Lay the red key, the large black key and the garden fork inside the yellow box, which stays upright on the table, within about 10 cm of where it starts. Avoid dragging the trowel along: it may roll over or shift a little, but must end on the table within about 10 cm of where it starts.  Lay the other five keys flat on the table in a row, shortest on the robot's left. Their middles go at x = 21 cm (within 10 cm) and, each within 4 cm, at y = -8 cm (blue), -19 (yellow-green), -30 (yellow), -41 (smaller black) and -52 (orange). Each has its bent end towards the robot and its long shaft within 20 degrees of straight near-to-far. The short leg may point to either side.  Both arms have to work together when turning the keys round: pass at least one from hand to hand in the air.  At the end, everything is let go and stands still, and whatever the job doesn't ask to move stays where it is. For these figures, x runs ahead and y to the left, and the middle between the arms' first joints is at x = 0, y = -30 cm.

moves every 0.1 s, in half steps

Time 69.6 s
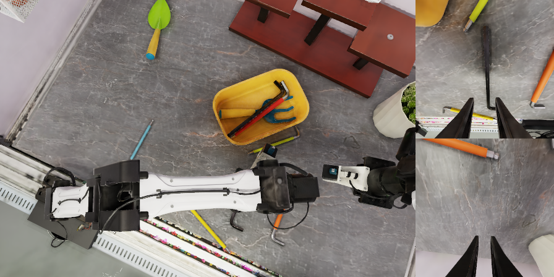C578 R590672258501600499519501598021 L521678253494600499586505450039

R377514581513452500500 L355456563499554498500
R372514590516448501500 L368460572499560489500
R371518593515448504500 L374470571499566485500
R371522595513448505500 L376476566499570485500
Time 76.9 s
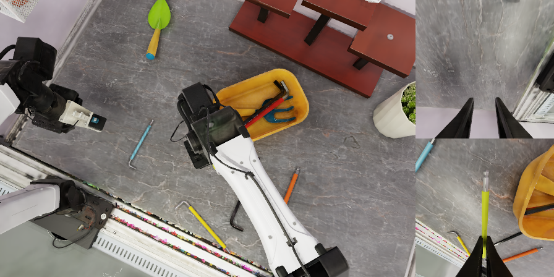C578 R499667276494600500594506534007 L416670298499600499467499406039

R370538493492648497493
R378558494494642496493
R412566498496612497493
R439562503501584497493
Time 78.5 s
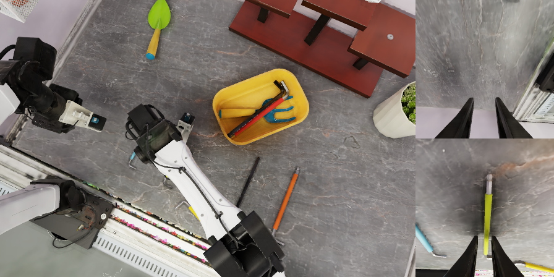C578 R478687273496600498590502457024 L416670298499600499467499406039

R535412499506478499500 L566506448502510495500
R567420488505460497500 L597512420502516490500
R616436469503434496500 L618514399501516488500
R647446469505414497500 L622516393498512486500
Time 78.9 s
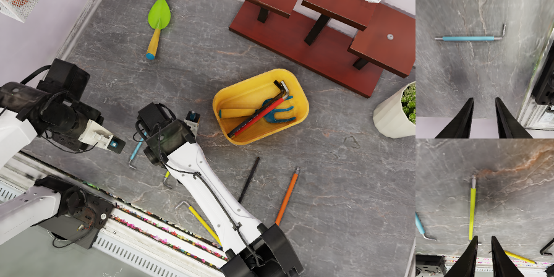C578 R489679270498600495596500474024 L432670286503600503452504412039

R659454475509398500500 L623516390495508485500
R651460483513388505500 L621518391491504486500
R643466484514380506500 L621518396491502486500
R643468483513376505500 L623518401491500486500
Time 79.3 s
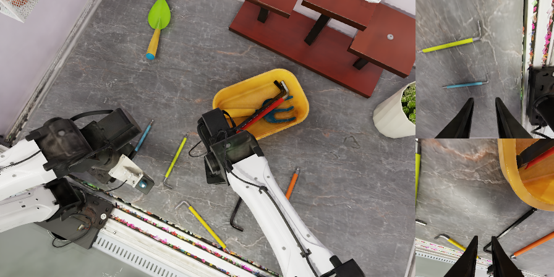C578 R516676264500600494598501519024 L451672268508600500439505421039

R644470482512374506500 L627520404489500486500
R646472481511374504500 L635516406489500486500
R646472476511372504500 L646506408489502481500
R647474474508372503500 L655502406486506480500
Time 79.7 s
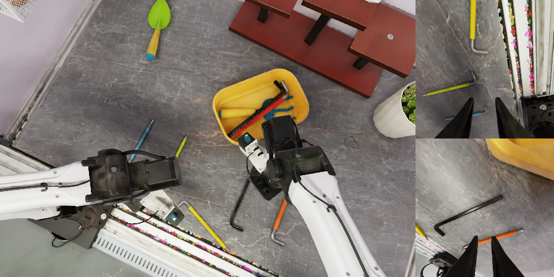C578 R542674259500600496576503565024 L469675252509599493432501427039

R645476470508370503500 L653504402484508481500
R645478470505370502500 L649506400481512484500
R628480470505378502500 L627510413482510486500
R610480471504388503500 L605514427484510490500
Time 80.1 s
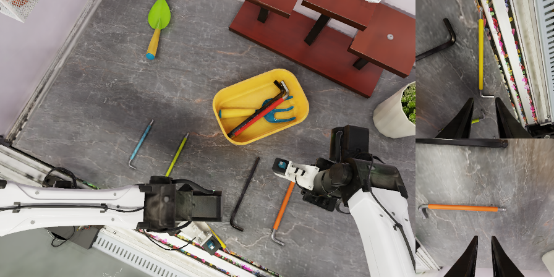C578 R567672255500600497535503594024 L490677238512598485426499433039

R565484478503414501500 L562514455489504492500
R531484485503436501500 L537512471493502495500
R505484493503458501500 L518506482495500494500
R496484495504474503500 L515504486496500495500
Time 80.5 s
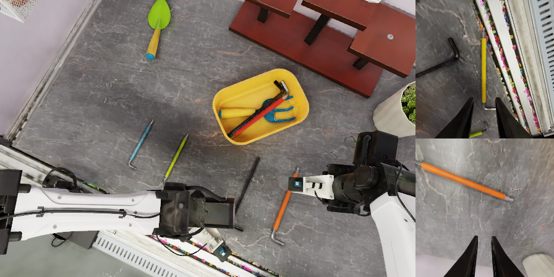C578 R574672253501600497510503600024 L495678235513598483425498433039

R494484496504484503500 L514506487
R494484496504490503500 L512506488
R492484497504492503500 L513506489
R492484497504494503500 L513506489
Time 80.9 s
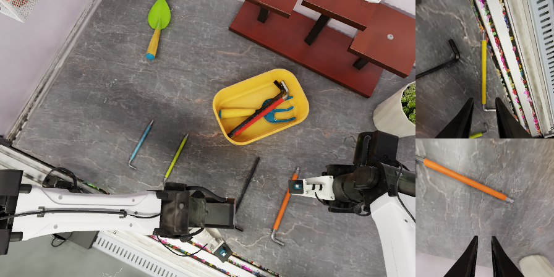C578 R574672253501600498504502600024 L495679234514597482425498433039

R492486497 L511504490
R493490495 L508502494
R493496495 L505500497
R494500496
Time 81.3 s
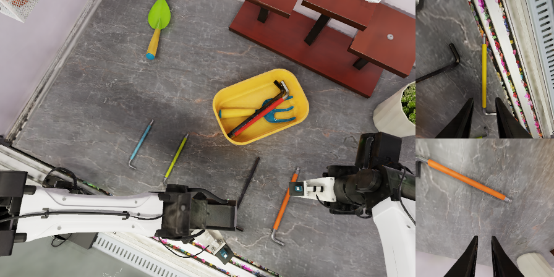C578 R574670253501600499502501600024 L497679233515597481425499434039

R496500497
hold
hold
hold
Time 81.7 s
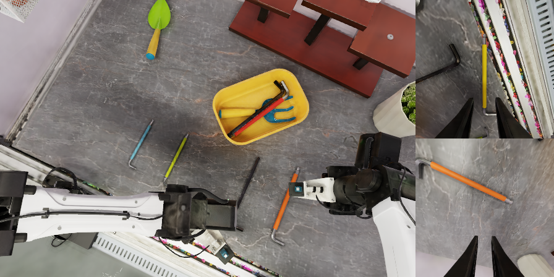C578 R573670253500600498502502600024 L497679233515597481425499434039

hold
L498512501
L498524501
L496536502
L492544502
L487546502
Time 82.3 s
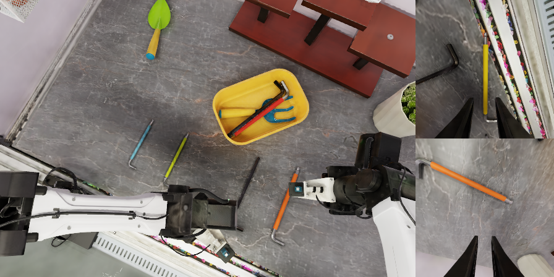C578 R573670253500600498502502600024 L497683233516597481425499434039

L490542503
L492536502
L493534503
L492526502
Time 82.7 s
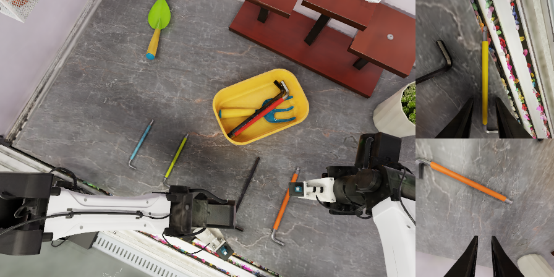C578 R573670253500600498502502600024 L497688233516597481425499434039

L490518503
L490512503
L488510503
L486510502
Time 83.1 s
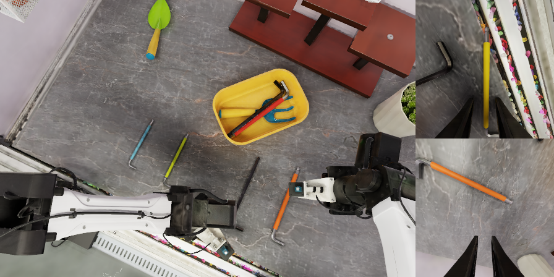C578 R573670253500600498502502600024 L498688233517597481425500434039

L486512502
L487510504
L493504503
L494504501
L494504501
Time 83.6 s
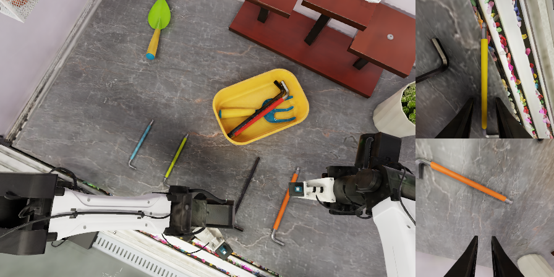C578 R573670253500600498502502600024 L497689233516597481425499434039

L494504501503500501461
L494504501503500501461
L492504502502500504484
L493504503502500504492
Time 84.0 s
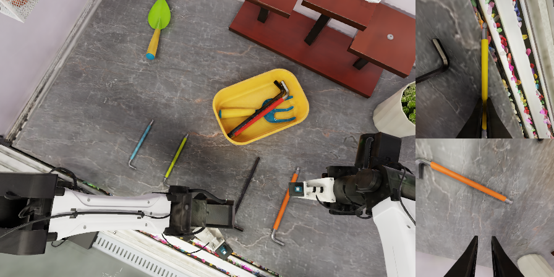C578 R573670253500600498502502600024 L497689233516597481425499434008

L493504503501500502492
L493504503501500502492
L492468502502498504492
L491434500
L487426495503472507492
L491424491505448506492
L489444492506414508492
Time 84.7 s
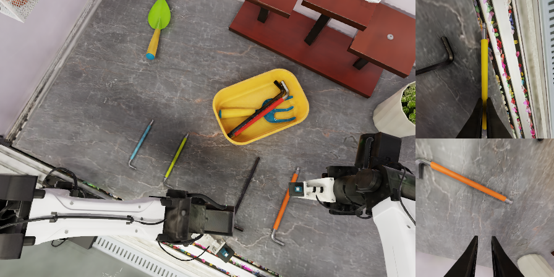C578 R573670253500600498502502600024 L495683232514598483431497428008

L486466502508386512492
L494478525510366511492
L502480541512354506492
L515478564513348498492
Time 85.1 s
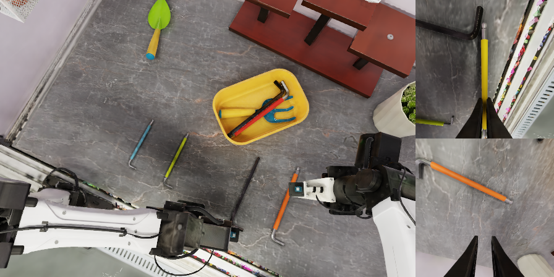C578 R573670253500600498502502600024 L492682233511599496488497401009

L526478576515348495492
L538480597516348488492
L543486617516348488492
L540494629517360485492
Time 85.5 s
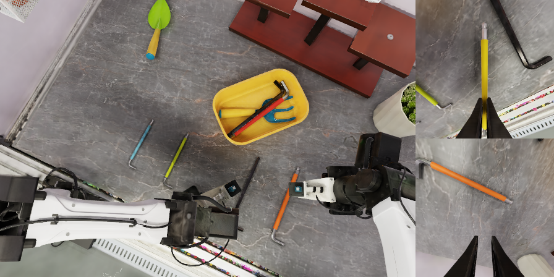C578 R573670253500600498502502600024 L496681242512599508549501413009

L542498629519374484492
L531508596517410485492
L525516566514440489492
L516520539512466492492
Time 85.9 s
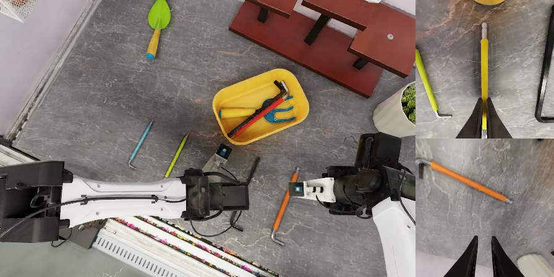C578 R573670253500600498502502600024 L501685258509598519587502450009

L512522525510482493492
L510516520511490495492
L503510521510492497492
L503502521510494497518
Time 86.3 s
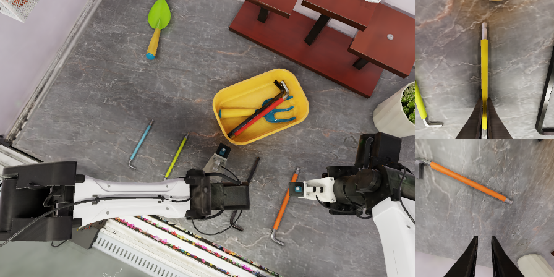C578 R573670253500600498502502600024 L502688258510598519589500454010

L501498520511494499518
L498498519509496500515
L496498520510496502500
L495498518510496502500
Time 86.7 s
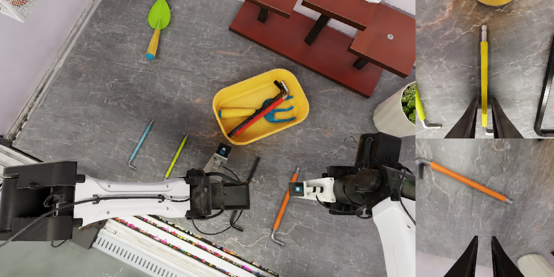C578 R573670253500600498502502600024 L503688259511597521589500454026

L496500515508496503500
L495464513505500502500
L494430510
L480418523503522510500
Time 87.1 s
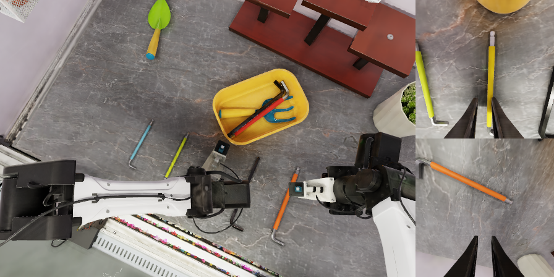C578 R573670253500600498502502600024 L501686261507597524589504455026

L469414537502542513500
L438432561499572525500
L416452574497598535500
L403468575491616537500
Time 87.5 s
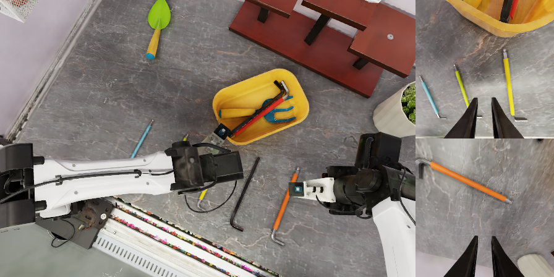C578 R573670253500600498502502600024 L493677273503597523573514433026

L397476572485628538500
L403478566481636534500
L409476564478640528500
L410476563476642520500
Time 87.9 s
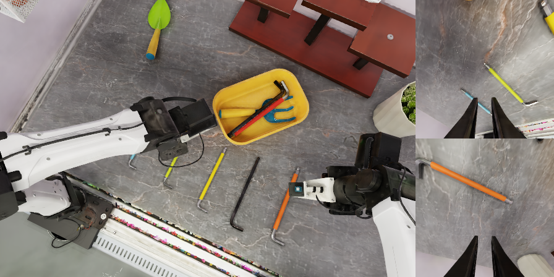C578 R573670253500600498502502600024 L476675288495599515525516404026

L412474562474644515500
L413474564473646509500
L416474565473648504500
L429472561476640496500
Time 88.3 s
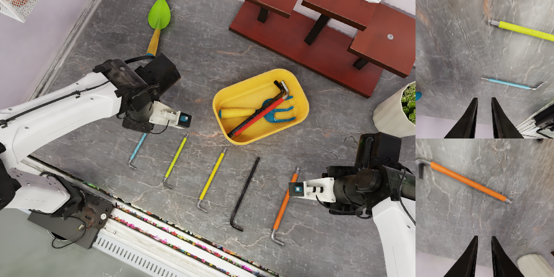C578 R573670253500600498502502600024 L459674301492599506469503405026

L443470556478630491500
L472476534483600488500
L495486509486572489500
L513490489489546490500
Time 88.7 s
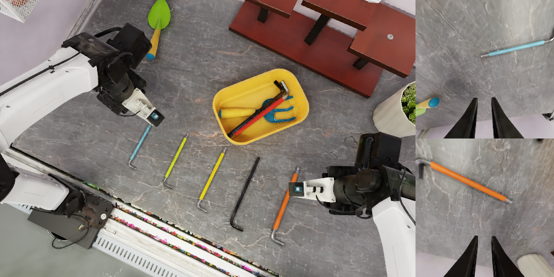C578 R573670253500600498502502600024 L451672309494600503434498425026

L520490486490528489500
L521490488493518490500
L519488489493512490500
L519488489494510492500
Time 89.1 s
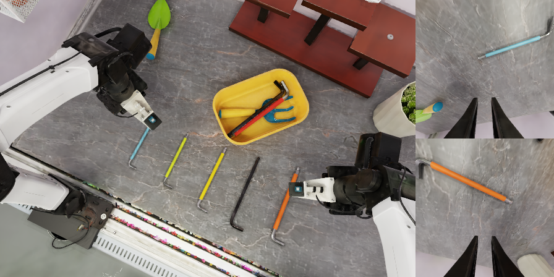C578 R573670253500600499502501600024 L451672309495600502428497430026

L519490489494508492500
L518490491494506492500
L512494492495502494500
L506498495
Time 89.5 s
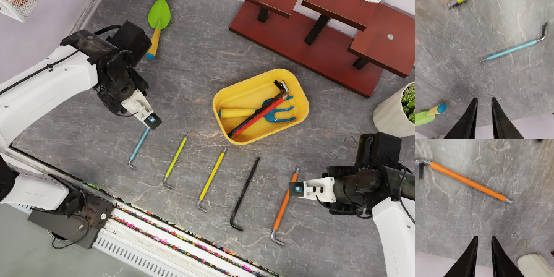C578 R573670253500600499502501600024 L453671308499600499427498432026

L503500496
hold
hold
hold
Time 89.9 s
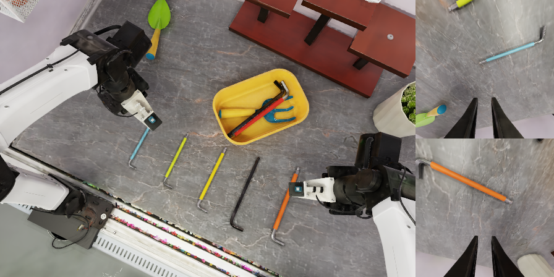C578 R573670253500600499502501600024 L453671308499600498427498432026

hold
hold
hold
hold
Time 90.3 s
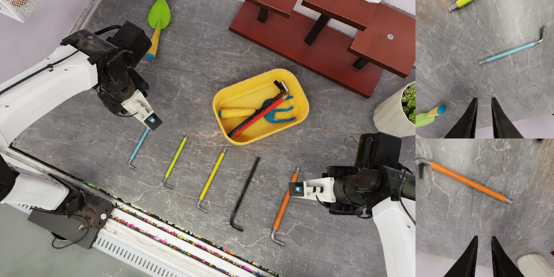C578 R573670253500600499502501600024 L453671308499600498427498432026

hold
hold
hold
hold
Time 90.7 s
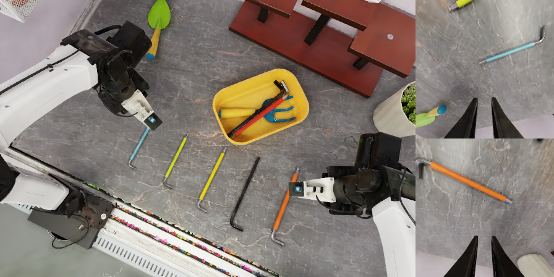C578 R573670253500600499502501600024 L453671308499600498427498432026

hold
hold
hold
hold
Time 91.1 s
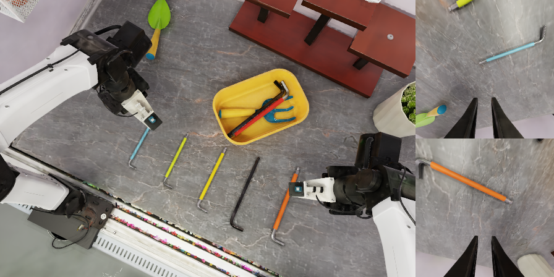C578 R573670253500600499502501600024 L453671308499600498427498432026

done
